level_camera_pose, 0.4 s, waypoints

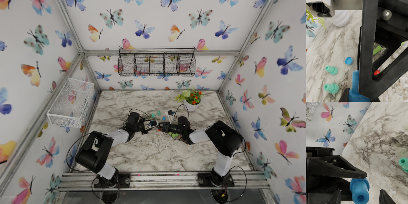R 40 775 439, -91 21 35, 37 78 50, 46. L 7 780 444, 77 46 44, 22 45 -86, 25. Camera 887, 1 77 64, 100 -1 0
R510694360409521535537578550046 L502695361577546544522545414025

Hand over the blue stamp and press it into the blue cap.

R510694361409520536536579550046 L502695361577546544522545414014
